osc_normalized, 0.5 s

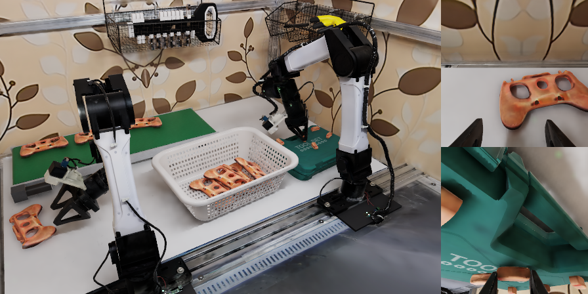R 251 -338 75, -27 -28 -92, 74 -68 -1, 30. L 280 422 57, 0 92 -40, 100 0 -1, 58. Camera -474 383 634, 74 -42 -52, -49 -87 -1

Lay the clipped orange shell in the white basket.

[0.000, 0.000, 0.000, 0.000, 0.000, 0.000, 1.00, -0.009, 0.073, -0.143, -0.003, 0.003, 0.001, -0.26]
